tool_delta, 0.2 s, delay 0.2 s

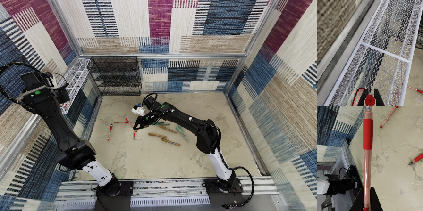R -143 705 403, -77 60 -23, 41 73 55, 8. L -503 505 471, -31 69 66, 91 2 41, 9. Camera 888, -1 78 63, 100 1 0

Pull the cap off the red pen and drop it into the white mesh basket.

R497500508507498497492 L504490492506501501513
